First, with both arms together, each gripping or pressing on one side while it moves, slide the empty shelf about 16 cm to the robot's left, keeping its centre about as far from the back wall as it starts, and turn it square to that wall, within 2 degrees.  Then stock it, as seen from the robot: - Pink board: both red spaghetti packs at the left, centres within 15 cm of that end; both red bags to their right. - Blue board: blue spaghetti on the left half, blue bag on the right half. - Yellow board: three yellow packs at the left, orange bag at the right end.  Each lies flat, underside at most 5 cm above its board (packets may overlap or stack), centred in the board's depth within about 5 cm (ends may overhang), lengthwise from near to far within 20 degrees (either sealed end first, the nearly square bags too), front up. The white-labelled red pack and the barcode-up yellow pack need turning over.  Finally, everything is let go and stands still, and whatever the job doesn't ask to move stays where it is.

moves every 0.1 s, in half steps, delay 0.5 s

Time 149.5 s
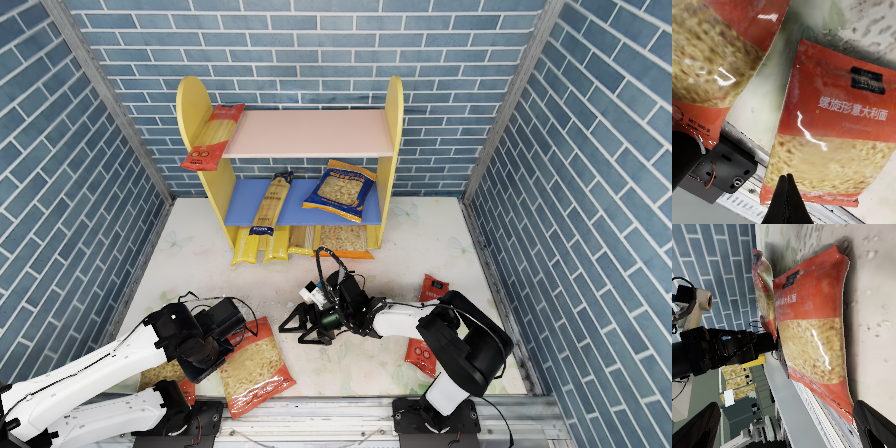C550 R476696324410538478538592506093 L432699307494600506572500570000

R497502497 L496500489
L498500494
hold
hold
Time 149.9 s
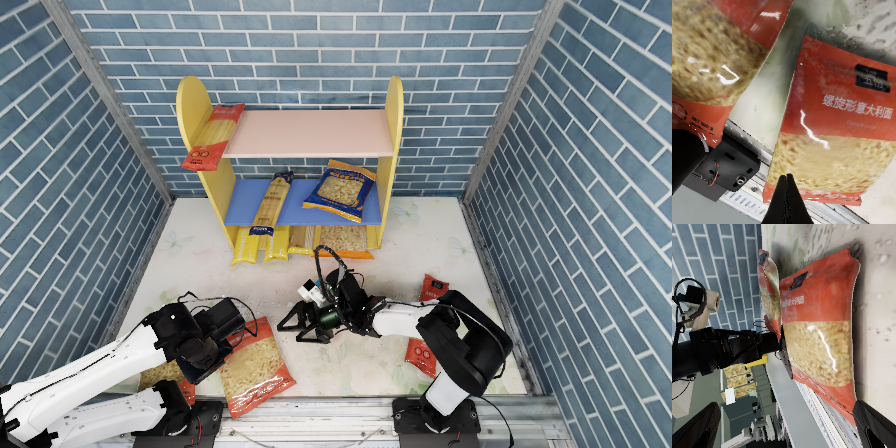C550 R475695324410537478536593506093 L432699306494600504572501569000

hold
hold
hold
R490504516503508503500 L499518503503494501500
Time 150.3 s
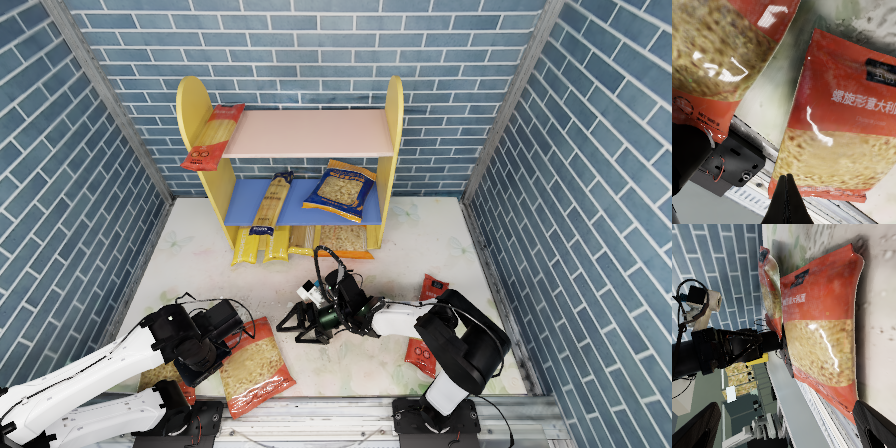C550 R474695324410536476536593506093 L431699305494600502572503569000

R480508530506516506500 L499536504504492501500
R469532540506524504500 L496562508506486500500
R463554548505530503500 L496576514509484497500
R473566528502526499500 L502572518513486496500
R484564509502520499500 L508560523513490494500
R493548492502514499500 L515542527515494493500
R495538485504510501500 L515536525511498494500
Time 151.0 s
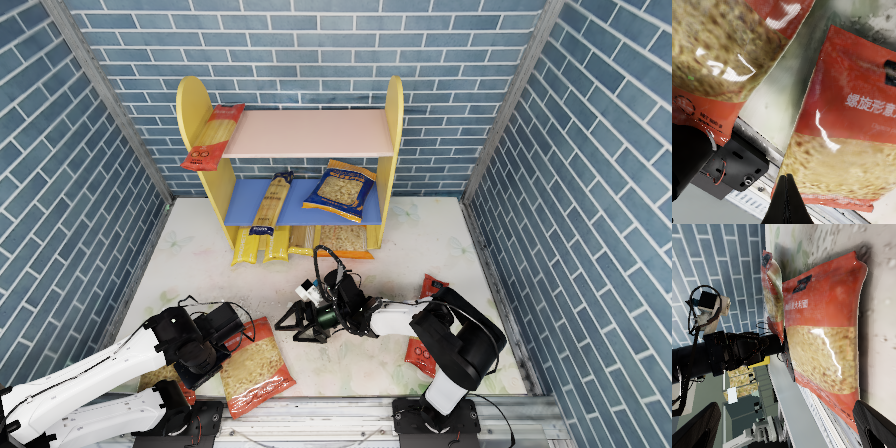C550 R472696325409534479534594506093 L430702303492600500570505572000

R486526484504508499500 L511524520509498497500
R476520485504506499500 L506518517508500497500
R466512488502506499500 L508508516508500497500
R460506494502506499500 L508502518509500497500
